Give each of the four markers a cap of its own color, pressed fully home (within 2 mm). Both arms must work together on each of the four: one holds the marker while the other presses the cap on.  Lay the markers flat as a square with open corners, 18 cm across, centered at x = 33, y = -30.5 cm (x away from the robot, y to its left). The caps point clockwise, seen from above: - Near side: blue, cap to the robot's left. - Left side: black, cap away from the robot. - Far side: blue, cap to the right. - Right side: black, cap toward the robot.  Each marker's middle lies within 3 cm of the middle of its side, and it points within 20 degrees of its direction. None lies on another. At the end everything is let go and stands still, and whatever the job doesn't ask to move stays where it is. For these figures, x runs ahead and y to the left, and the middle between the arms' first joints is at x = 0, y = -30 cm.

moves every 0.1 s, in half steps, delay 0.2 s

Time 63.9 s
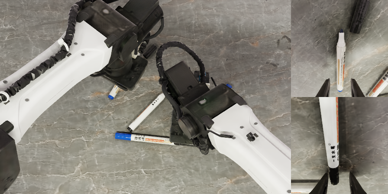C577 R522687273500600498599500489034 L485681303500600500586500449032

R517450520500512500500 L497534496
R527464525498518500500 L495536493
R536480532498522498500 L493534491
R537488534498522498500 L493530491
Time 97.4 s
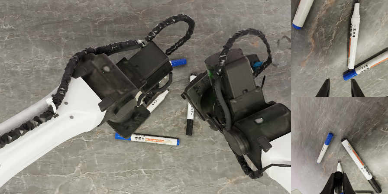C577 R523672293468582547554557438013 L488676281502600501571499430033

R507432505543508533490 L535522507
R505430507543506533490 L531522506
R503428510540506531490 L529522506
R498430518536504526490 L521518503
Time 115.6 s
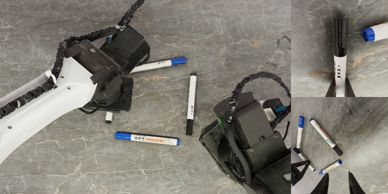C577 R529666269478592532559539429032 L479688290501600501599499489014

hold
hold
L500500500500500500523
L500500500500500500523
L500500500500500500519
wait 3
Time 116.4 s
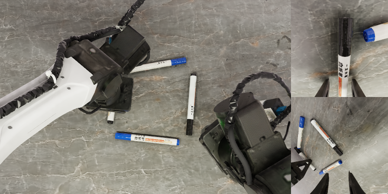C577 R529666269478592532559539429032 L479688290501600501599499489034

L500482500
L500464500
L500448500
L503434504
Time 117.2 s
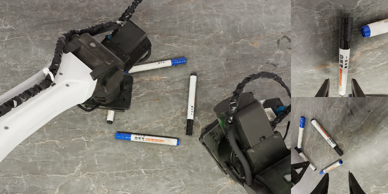C577 R529666270478592533559539429032 L478682289498600498599501489034

L471424512505500495500
L464430517505500495500
L460438517505500495500
L462444519505502495500
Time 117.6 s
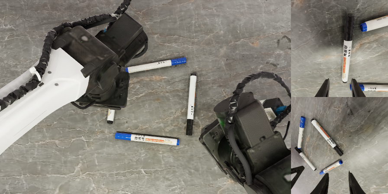C577 R529666270478592533559539429032 L475676290498600498599501489034

L466446519507504495500
L468450516507504495500
L478454513507504495500
L479456513507502495500
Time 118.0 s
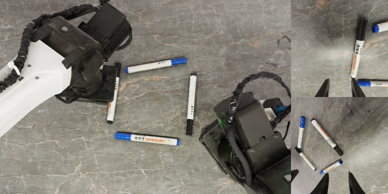C577 R529666270478592533559539429032 L470673292498600498599502490034

L479458511505502495500
L478458513505502495500
L478454513507502495500
L479450513507502493500
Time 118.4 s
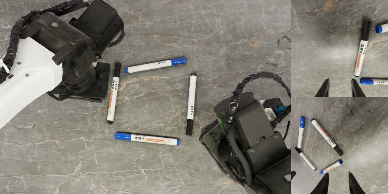C577 R529666270478592533559539429032 L467672292498600497599502490034

L485450512509502493500
L489454511507502493500
L495460511507502493500
L497462510507502493500
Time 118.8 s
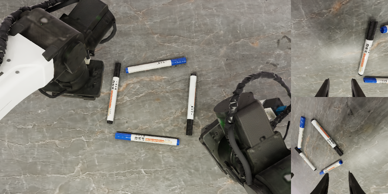C577 R529666270478592533559539429032 L465671292498600497599502489034

L497464510507502493500
L497464510507502493500
L499468508507500493500
L501476504505500495500
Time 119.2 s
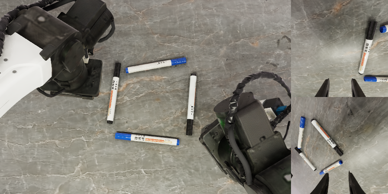C577 R529666270478592533559539429032 L465669293498600498599501489034

L502490500
hold
L502504500
L502504500
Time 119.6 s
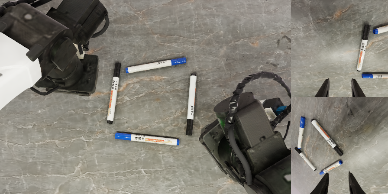C577 R529666270478592533559539429032 L465665294501600501599500489034

L500504500
L500504500
L500504500
L500504500
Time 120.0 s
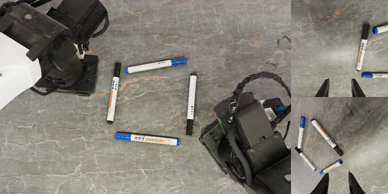C577 R529666270478592533559539429032 L465665294501600501599499489034

L500504500
L500504500
L500504500
L500504500
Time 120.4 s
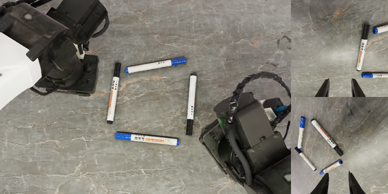C577 R529666270478592533559539429032 L465665294501600501599499489034

L500504500
L500504500
L500504500
L500504500
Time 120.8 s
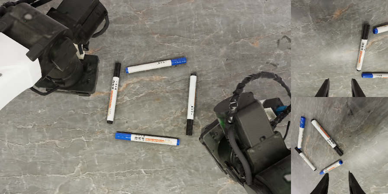C577 R529666270478592533559539429032 L465665294501600501599499489034

L500504498
L500504498
L500504498
L500504498
L500504498
L500504498
L500504498
L500504498
L500504498
done
